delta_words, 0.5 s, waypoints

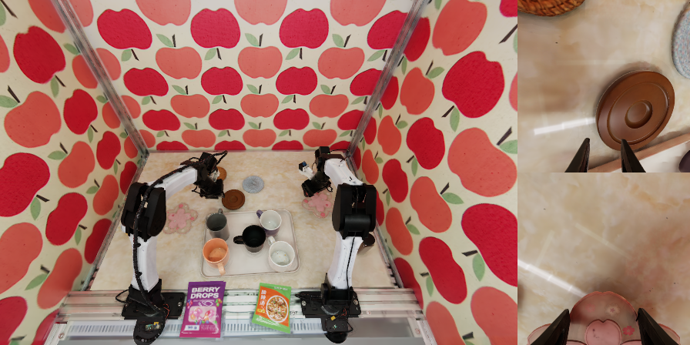R 243 802 553, -10 98 14, 85 1 53, 65. L -170 823 542, 33 94 12, 94 -33 3, 28. Camera 868, 0 77 64, 100 -1 0

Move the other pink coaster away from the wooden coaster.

R right 32 down 30 near 24 tipaway 1 ccw 1 tipleft 1 close 2 L right 0 tipaway 0 close 1
